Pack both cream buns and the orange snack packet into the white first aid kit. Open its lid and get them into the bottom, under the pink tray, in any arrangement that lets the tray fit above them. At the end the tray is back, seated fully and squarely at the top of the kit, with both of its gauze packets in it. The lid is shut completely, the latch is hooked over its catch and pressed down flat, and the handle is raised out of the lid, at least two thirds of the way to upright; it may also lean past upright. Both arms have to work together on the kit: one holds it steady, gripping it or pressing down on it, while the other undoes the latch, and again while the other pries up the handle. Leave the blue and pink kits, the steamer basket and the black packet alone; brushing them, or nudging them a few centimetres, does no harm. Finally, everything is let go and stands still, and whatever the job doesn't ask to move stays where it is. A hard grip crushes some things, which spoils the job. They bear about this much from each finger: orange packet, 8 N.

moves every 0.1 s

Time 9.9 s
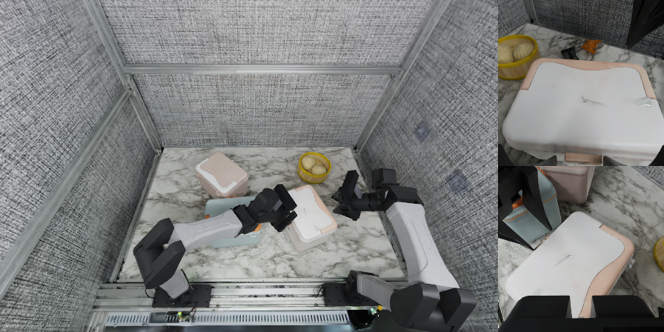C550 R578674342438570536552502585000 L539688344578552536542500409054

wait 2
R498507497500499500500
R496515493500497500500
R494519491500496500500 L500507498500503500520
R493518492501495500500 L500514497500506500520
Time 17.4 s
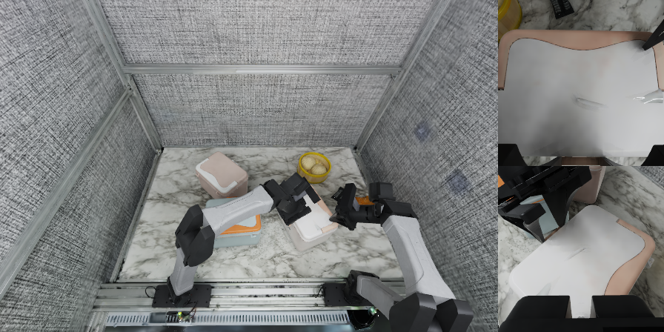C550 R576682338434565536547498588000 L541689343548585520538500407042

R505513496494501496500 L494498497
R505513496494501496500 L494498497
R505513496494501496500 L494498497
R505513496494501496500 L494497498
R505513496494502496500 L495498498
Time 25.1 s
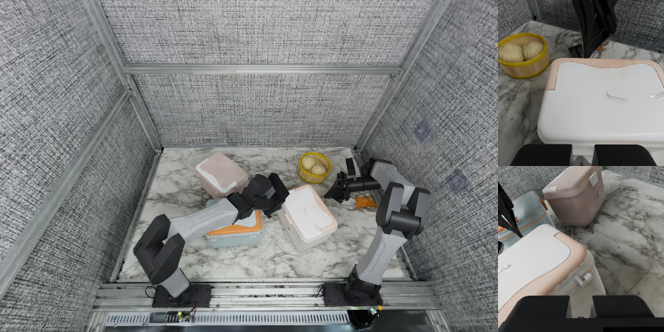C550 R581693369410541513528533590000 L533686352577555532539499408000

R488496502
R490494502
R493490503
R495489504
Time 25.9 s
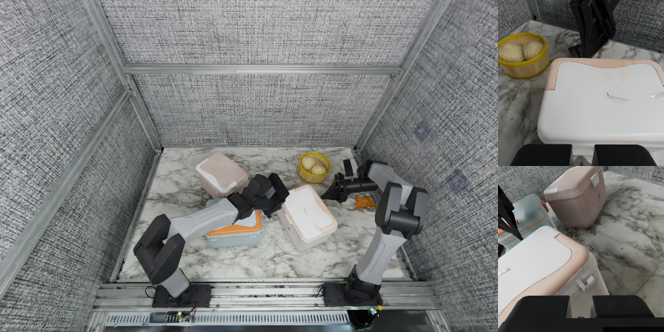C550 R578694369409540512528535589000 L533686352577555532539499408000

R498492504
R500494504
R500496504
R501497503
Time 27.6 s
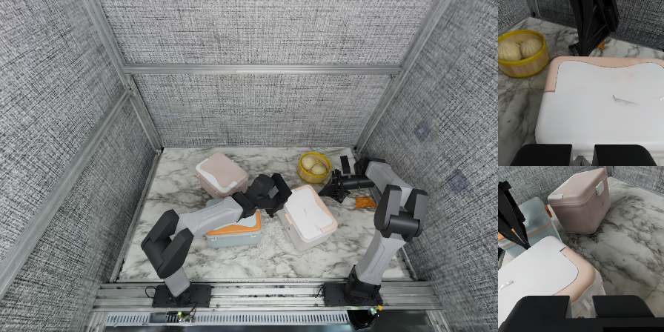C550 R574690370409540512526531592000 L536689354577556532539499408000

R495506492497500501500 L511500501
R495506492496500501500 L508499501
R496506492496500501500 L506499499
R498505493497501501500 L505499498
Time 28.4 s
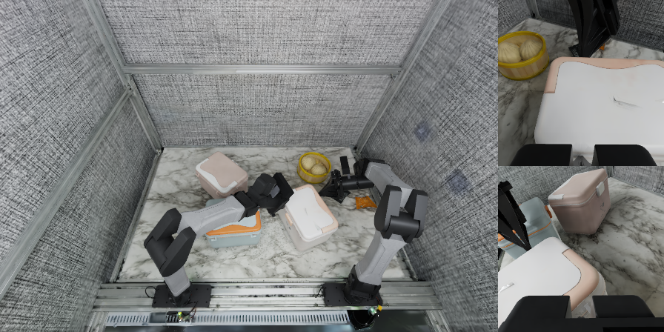C550 R574690370409539513526530592000 L537689355577556532539499408000

R498505494497500500500 L504500498
R498506494496500500500 L505499498
R498505494496500500500 L505499498
R498506494495500500500 L506496498
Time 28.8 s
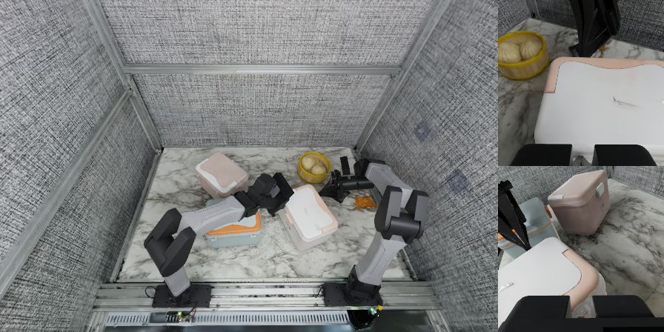C550 R574690370409539513526529592000 L537689355577556532539499408000

R498506494495500500500 L507493497
R498506494495500500500 L508488497
R498506494495500500500 L509484496
R498505494495500500500 L511478496501502497500
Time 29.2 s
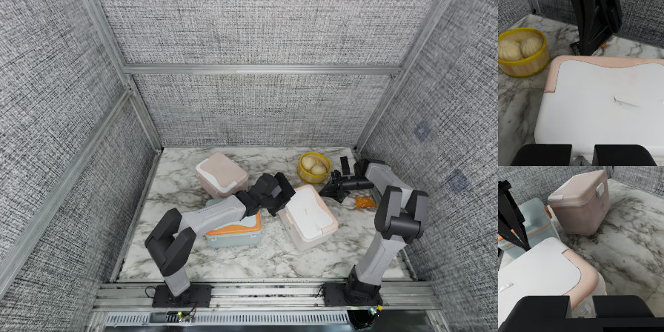C550 R574690370409539513526530592000 L537689355575558532540500408000

R498505494496500500500 L513473496501502496500
R498505495496499500500 L515468496503502493500
R499505495496499500500 L517465497504501490500
R498505496497499500500 L518460498506500487500
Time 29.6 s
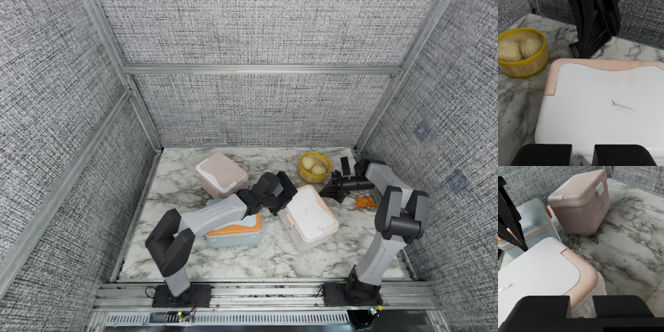C550 R574690370409539514527530591000 L538687354574559533541499409000

R498505497497499500500 L521453498507500485500
R496505496497499500500 L522447498508500483500
R493504495497498500500 L522443497508500482500
R491504494496497500500 L524438499509500481500
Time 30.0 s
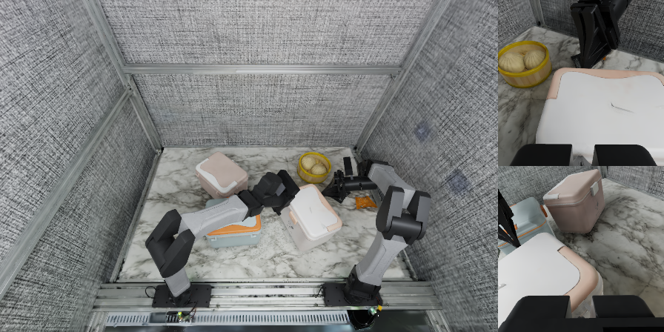C550 R577691371410540516529529591000 L542683355577553536543499410000

R488504493495497501500 L524435500510500480500
R487503493495496502500 L525435504510499480500
R485500493495497504500 L524437506510499481500
R483495495496497507500 L523445507509498483500
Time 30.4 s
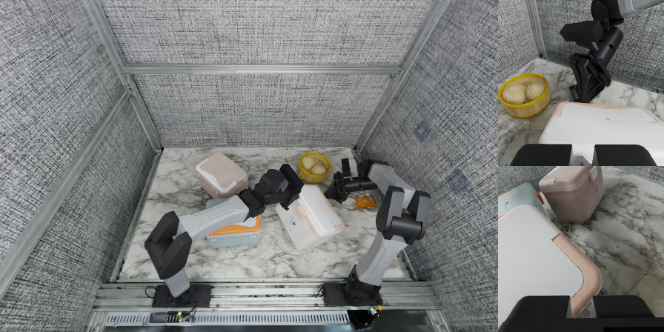C550 R578694369413547513529529591000 L550669356585535540543500409000

R483492499498498509500 L520456507507498485500
R490492503499499509500 L518470508504497489500
R495493507501500508500 L518479511503497491500
R505498512503500504500 L519488511500497496500
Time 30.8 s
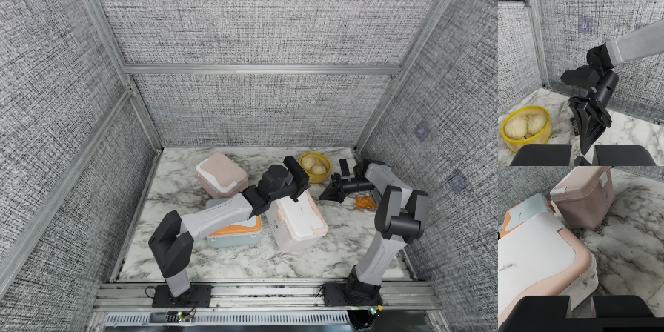C550 R574691366409541509526537589000 L557657359588520543544501410000

R512500516504500502500 L519490511
R516500518505500501500 L520488512
R519500519506501500500 L520487512
R516501517507501500500 L513492508
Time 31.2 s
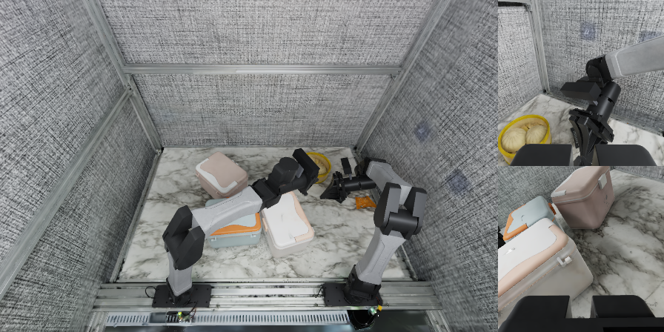C550 R576691367409540509525538589000 L565653363588519544545500411000

R512501515507500500500 L505498503
R514502514506500500500 L499493503
R518502516505501500500 L497484505
R520503518505501499500 L497476505
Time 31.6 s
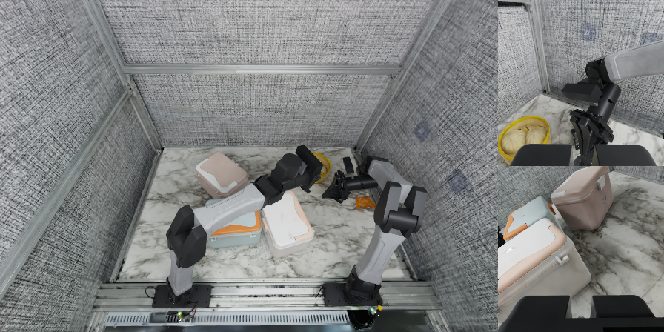C550 R578691368408539509525538589000 L565650364587521544545500411000

R519503517506501499500 L497472504
R515503514506500499500 L498481503
R512503512505500499500 L498490503
R511504512505500498500 L484500497
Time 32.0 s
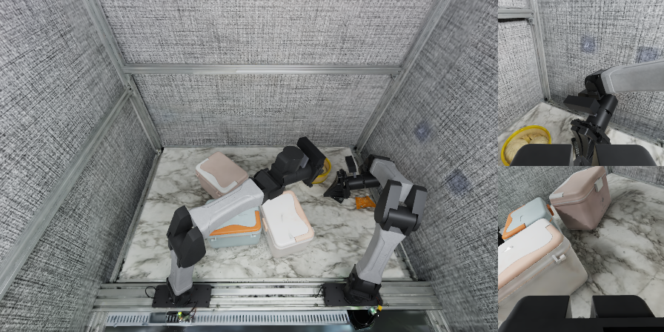C550 R580690370408538509524537590000 L566642364588518545545500411000

R510504511504500498500 L470505492
R510504511504500499500 L457510486
R510504511504500499500 L450503484
R508504507503500499500 L452496483501501497500
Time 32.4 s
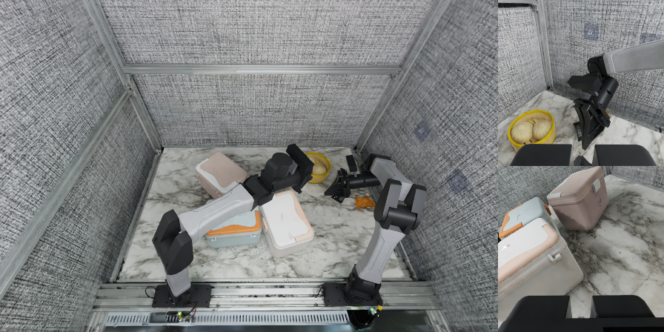C550 R581691372408538510525535590000 L555648361586522546547500412000

R505502504 L467493487502502497500
R503500502 L474502489
L477511489
L475516489
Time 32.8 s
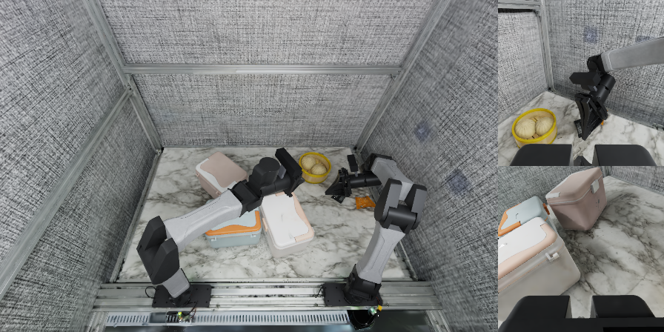C550 R582691373408539511525533591000 L549649358587520545546499411000

L477511491
L479505492
L481502493
L482502493
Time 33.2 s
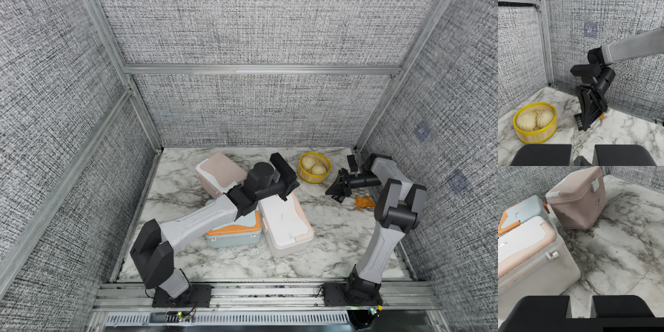C550 R582691372409539510525533591000 L546652357587520545546499411000

L482503493
L483504493
L483504493
L485502494
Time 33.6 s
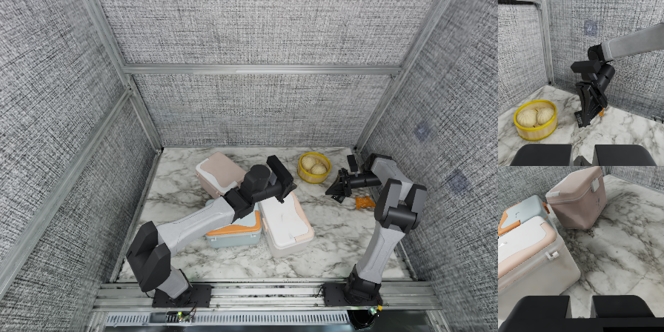C550 R583691372409539510525533591000 L543654356587520545546499411000

L487500495
L489498496
L489498496
L489498496
L489498496
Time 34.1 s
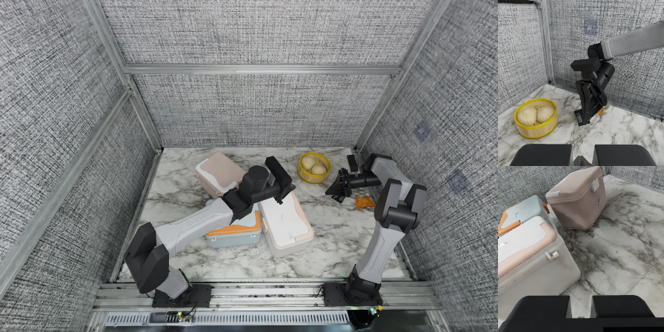C550 R583691372409539510525533591000 L542654356587520545546499411000

L491497497
L495499498
L498501499
L500503500
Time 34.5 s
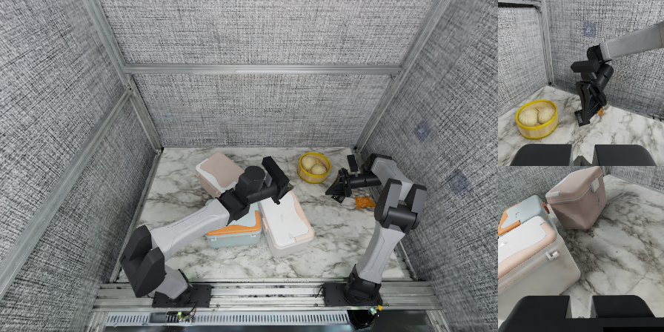C550 R583691372409539510525533591000 L540653355588519544545500411000

hold
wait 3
R505500486500503498500 L499512490498500503500
R511500473499506497500 L499522479497501506500
R514498462498507496500 L499527474496502507500
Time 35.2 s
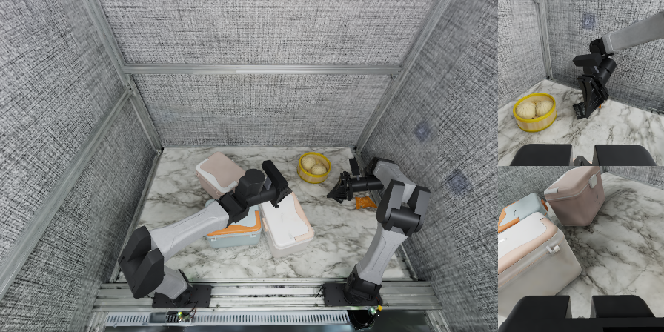C550 R585693368409540513528535589000 L539658352587523542544499410000

R514493459499508495500 L500526469497502508500
R512493458501508494500 L499525468498502508500
R511496458500508494500 L498523470498501507500
R500498466500506495500 L498524471498501507500
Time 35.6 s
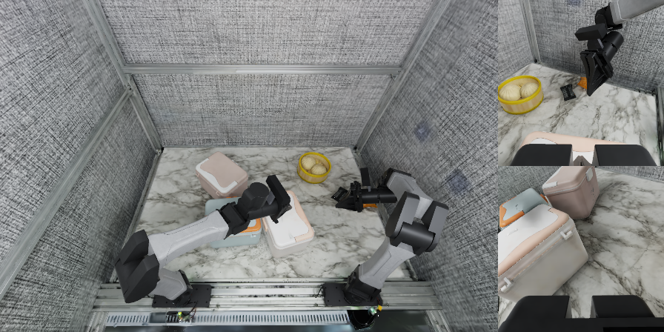C550 R590691356413544522539533586000 L539667341587532537540499408000

R489499475500504496500 L497526471498501508500
R483499479499504498500 L498526472498501508500
R485498484498503499500 L501526479498500507500
R488498488497501500500 L502524486498499506500
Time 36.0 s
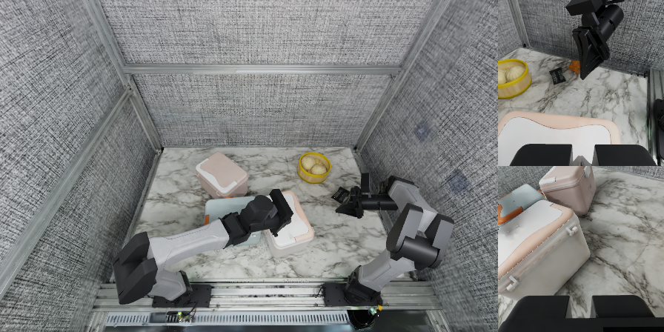C550 R588691352416547527544531584000 L539676332585540533537499407000

R492499492 L503522491498499506500
R493500493 L504522493498499506500
R494501494 L505520496498499505500
R494501494 L505521497498499504500
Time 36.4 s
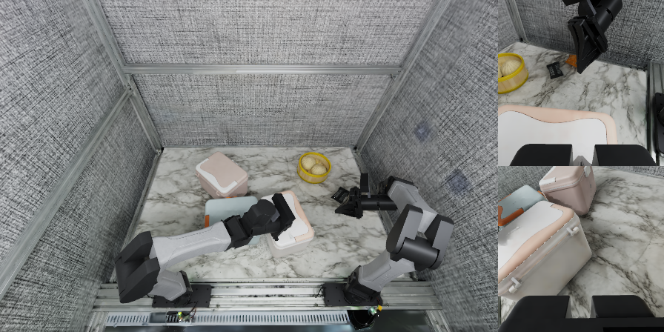C550 R587691351416547526544532584000 L539679331584543533537500407000

R495500494 L505520499499499503500
R497499497 L506520499499499503500
R499499499 L506520499498499504500
R499500499 L506520499498499504500
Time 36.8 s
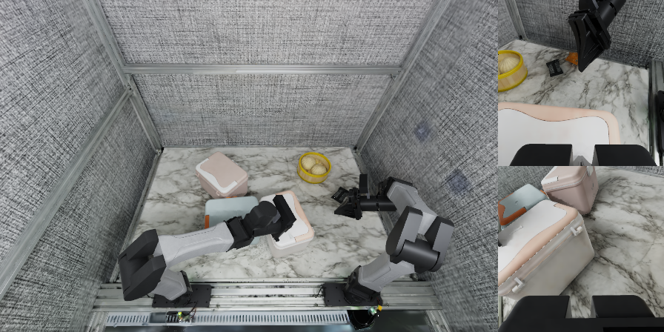C550 R586691350416547526544532584000 L540682331584543533537500407000

L506519499499499503500
L505518498499499503500
L503518497498499504500
L502518497498499504500
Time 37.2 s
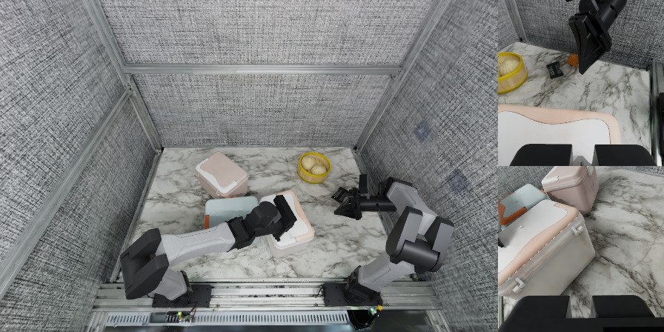C550 R586691350416547526544532584000 L541682332584542534537500407000

L502518497498499504500
L502518497498499504500
L502518497497499505500
L501517497497499505500
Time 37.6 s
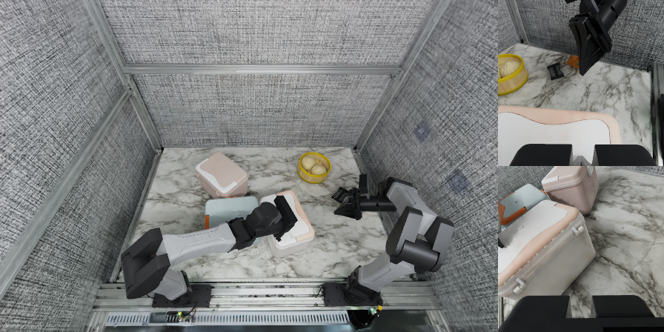C550 R586691350416547526544532584000 L542682332584541534537501407000

L500517497497500504500
L499516497497500504500
L498517497497500504500
L498516497497500504500
R491501492501499503500 L488506492496499505500
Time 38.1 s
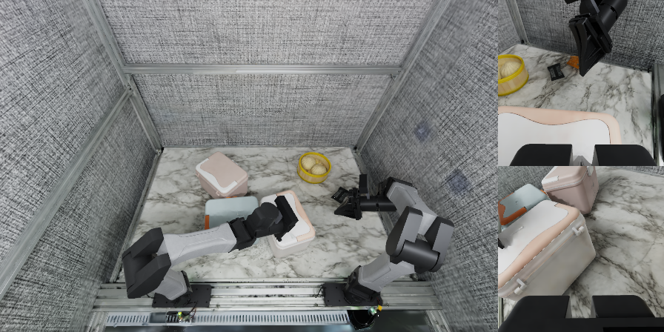C550 R586691349416547526544532584000 L542682332584541535538501407000

R482502484501497506500 L478496486496499505500
R475501479502496508500 L471484482497498504500
R480498487504497507500 L477484487498498502500
R479496487505497508500 L475484487500497499500
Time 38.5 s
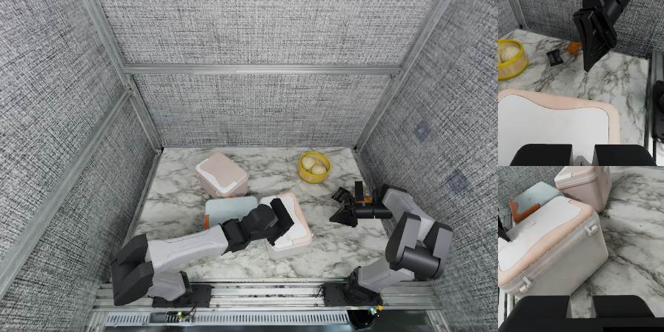C550 R580693342413544522539535585000 L534682327580549534538500408000

R477496486505497510500 L470482485501496497500
R472497483506496511500 L463480481501495497500
R480496490505497509500 L475480488501496496500
R481494495505499507500 L480487492502495494500
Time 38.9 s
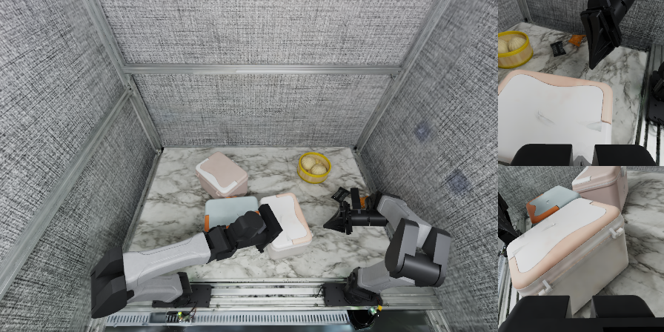C550 R573694337409537519533535588000 L524681322578551536541501409000

R481494498505500506500 L482495493502495494500
R479493496502500506500 L481500492502495494500
R481493495498501507500 L484499493502496494500
R487494496496502506500 L490494497502496494500
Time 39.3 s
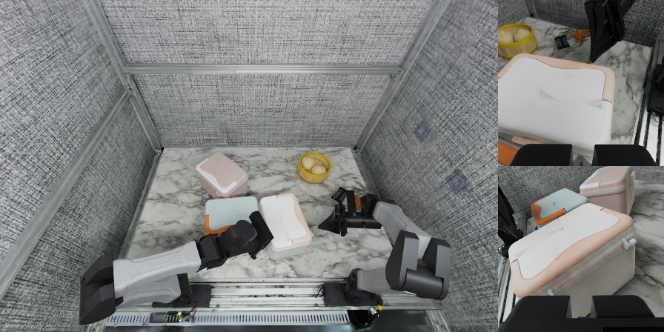C550 R567693335408535519530530591000 L518686319577551539544501410000

R492495497495502506500 L498490500502497494500
R496495499496502505500 L504489503502498493500
R497496500498501504500 L505492502501499494500
R497496501498501504500 L505496502501499496500
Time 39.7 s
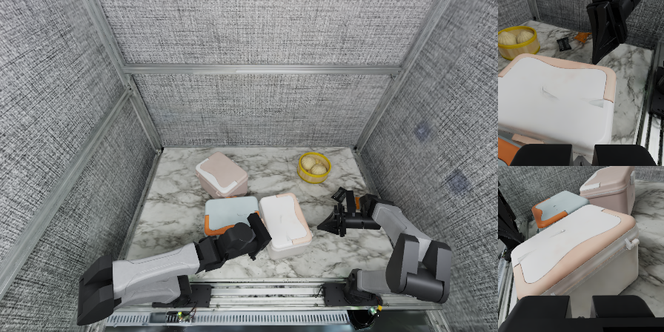C550 R566693335408534519531533589000 L518687319578548540545501411000

R498497501499501503500 L505498502501499496500
R498497501499500503500 L505500502501499497500
L504499502500499497500
L504496501500499497500
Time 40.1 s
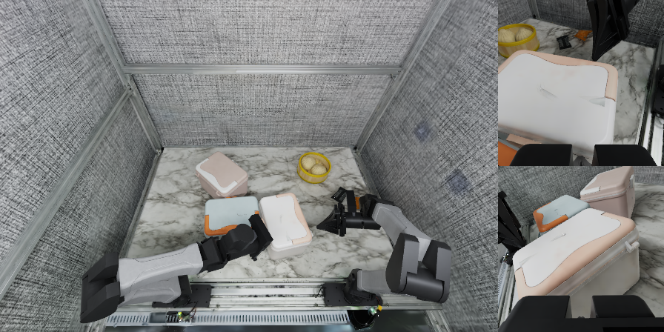C550 R566692335407531520530534589000 L519689319578549540546501411000

L503492501501499496500
L503490501501500496500
L502490501501500496500
L502490501501500496500
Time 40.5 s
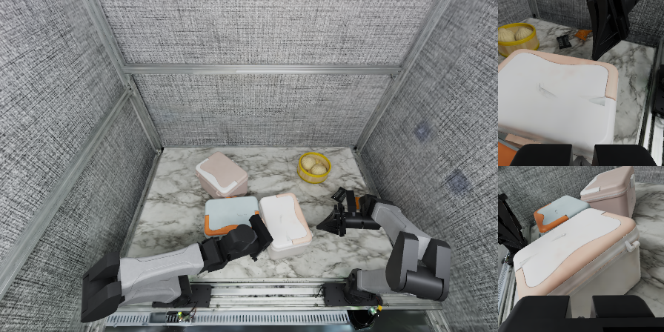C550 R566692335407531519530535589000 L519690319578548540546501411000

L502490501501500496500
L502491501501500496500
L501492501500500497500
L501492500
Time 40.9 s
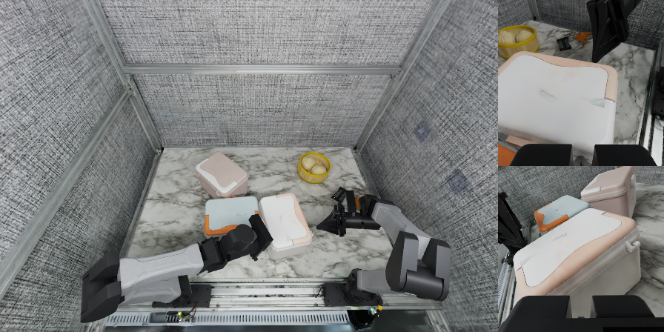C550 R566692335407531519530534589000 L520689319578547541546501411000

L501493500
L501495500
L501496500
L501497500
L501497500
L501497500
L501497500
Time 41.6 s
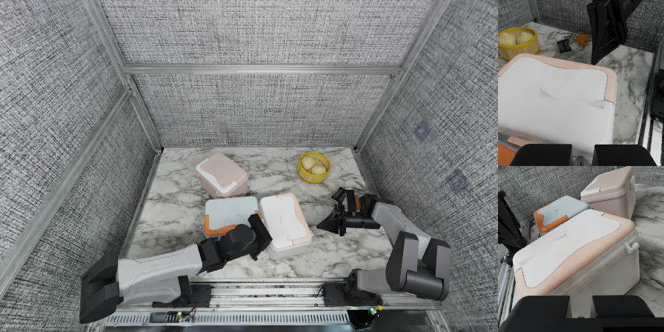C550 R566692335407531519530534589000 L520688319579546541546500411000

L501497501
L502497501
L502497501
L501497501
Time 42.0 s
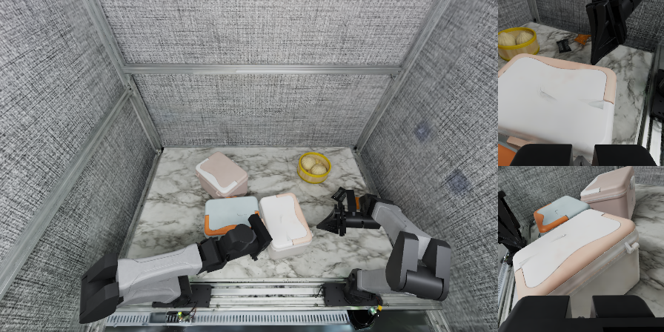C550 R566692335407531519530534589000 L520688319579546541546500411000

L501498501
hold
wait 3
R495501496500502500500 L498504501500504500500
R491500492500504500500 L496508501500509500500
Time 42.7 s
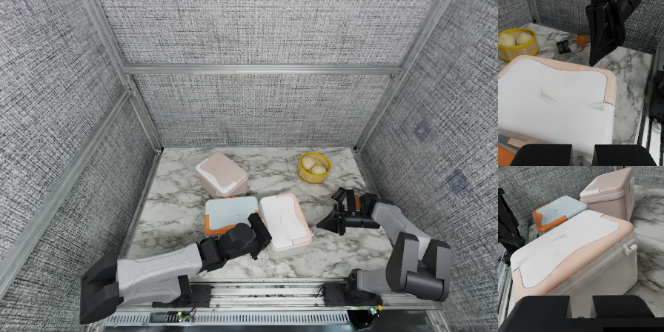C550 R566692337407531521530529591000 L520687320580545540545499411000

R486500483497505501500 L496508500501509500500
R484501477491506502500 L497510496501508501500
R487503480489506503500 L496512493501506503500
R490505482488506503500 L498513494500504503500
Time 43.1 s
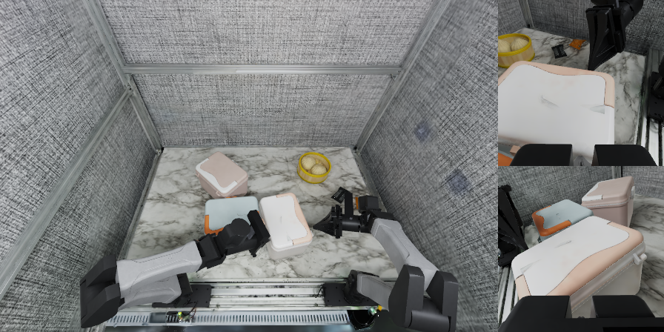C550 R562690334408530525534526591000 L520686321582544536541499409000

R491507483488506502500 L499513495500503503500
R491508484490505501500 L500514496500502503500
R493508485490505501500 L500514496500502503500
R496509488491504501500 L502515498500502503500
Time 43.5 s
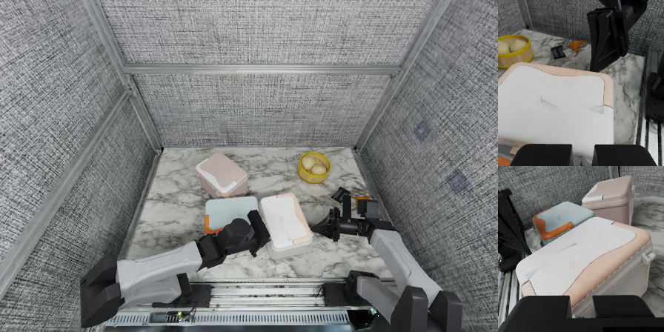C550 R559690331409530527536529589000 L521686321583543536540499408000

R499509490492503500500 L504515499500501503500
R498509492494502500500 L502516498499501504500
R496509492494501501500 L501516498499501504500
R495509491494501501500 L501516498499501504500
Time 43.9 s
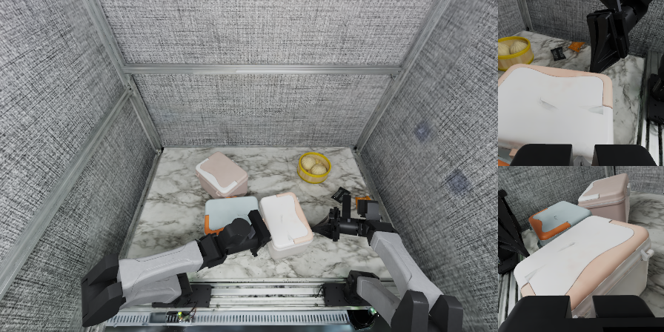C550 R559690332410531529539530587000 L521686321583542536540499408000

R495509489494500501500 L500516497499501504500
R496509488494500502500 L500516497499501504500
R496509488494499502500 L500516497499501504500
R495509488494499502500 L500516497499501504500
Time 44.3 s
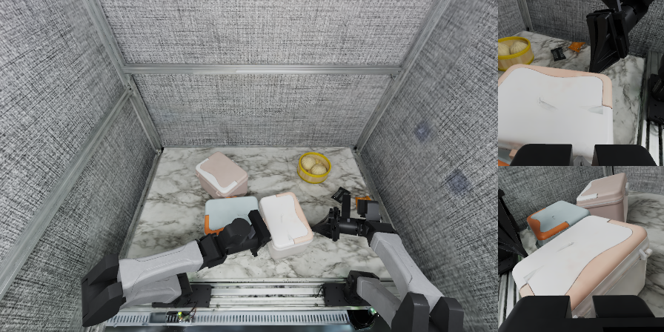C550 R559690332410532530540529587000 L521686321583542536540499408000

R495509488495499502500 L500516497499501504500
R496509488494499502500 L500516497499501504500
R496509489494499502500 L500516497499501504500
R496509489494499502500 L495515496499501504500
R496509489494499502500 L492515495499501504500
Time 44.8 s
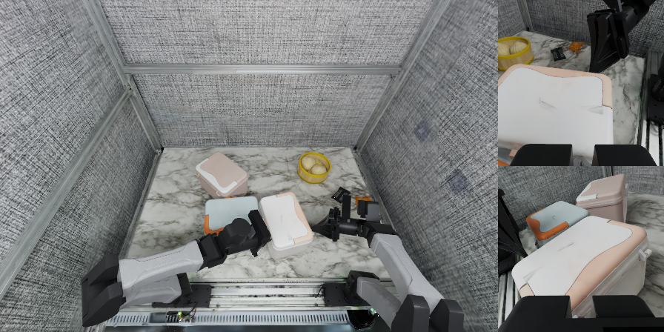C550 R559690332410532531540529587000 L521686321583542536540499408000

R496509489494499502500 L489514495499501504500
R496508490494498502500 L490514494499502504500
R497506492495499502500 L492515494499502504500
R498504495497499502500 L493515495499502504500
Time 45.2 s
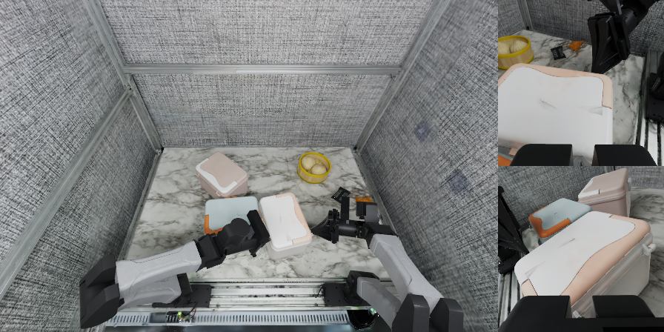C550 R558691330410532529539532586000 L520686321583543536540499408000

R498503496 L494515495500502504500
R499503496 L494515495500502503500
R499503497 L495515495499502503500
R499502498 L495515496499501504500
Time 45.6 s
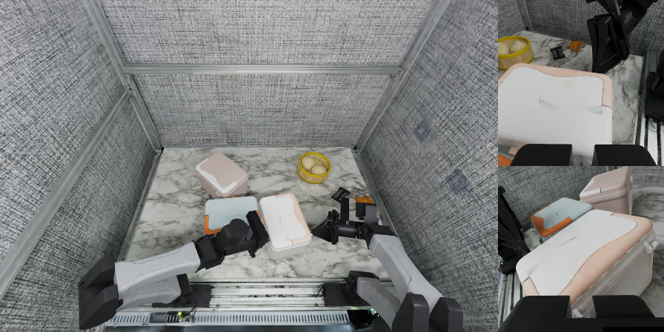C550 R558692329409532528538534586000 L520686320583543535539500408000

L499514497499501504500
L502515498499501504500
L502514499499500503500
L504515500499500503500
L507515500498500504500
L506514500498500504500
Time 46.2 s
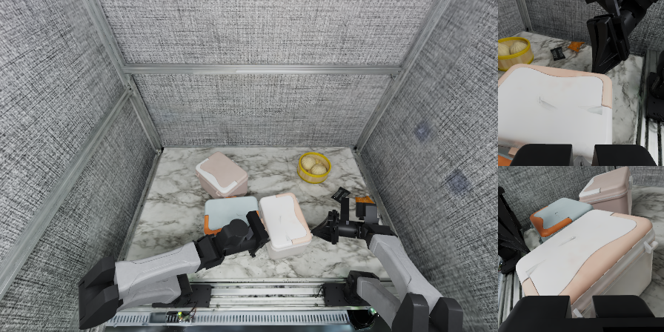C550 R558692330409532528539534586000 L520686320583542536539500408000

L506513500499500503500
L505513500499500503500
R499501498 L505513500498500503500
R498501498 L505513499498500504500
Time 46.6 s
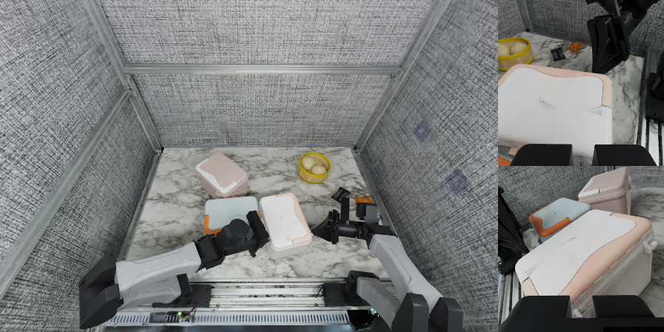C550 R558692330410532529539533586000 L520686321583542536539500408000

R498501498 L505513499498500504500
R498501498 L505512499498500503500
R498501498 L505512499498500503500
R498501498 L500512498498500504500
R498501497 L496511497499500504500
R498501498 L494511497499500503500
R498501498 L494513497498500504500
R499500498 L494513497498500504500
R499500499 L496511497498501503500
R501498502 L499505499
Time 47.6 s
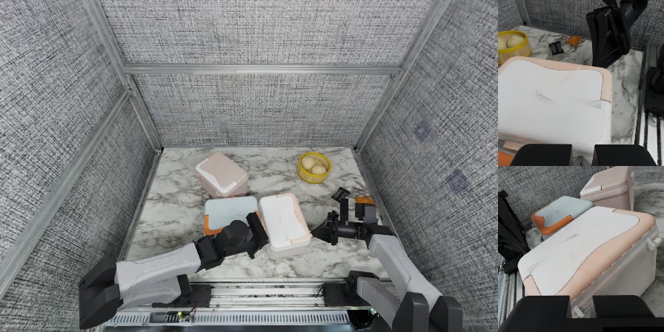C550 R558693328409532527538536585000 L519688319583545534538499408000

R501498502 L499503499
R501498502 L499503500
R501498502 L499503501
R501498502 L502503502
R501498502 L505503502
